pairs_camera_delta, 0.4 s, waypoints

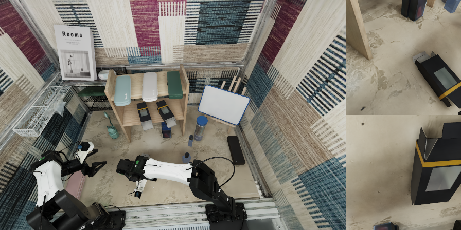R -142 299 790, -2 29 96, -98 -22 4, 92. L -369 211 735, 63 -13 77, 72 48 -50, 92. Camera 900, 0 -64 -77

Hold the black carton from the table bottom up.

R: position x=-50 y=+9 z=+2 rotation rx=+1.9 ry=-3.2 rz=-12.1 | L: position x=-32 y=-10 z=+1 rotation rx=+6.9 ry=+3.3 rz=+2.8
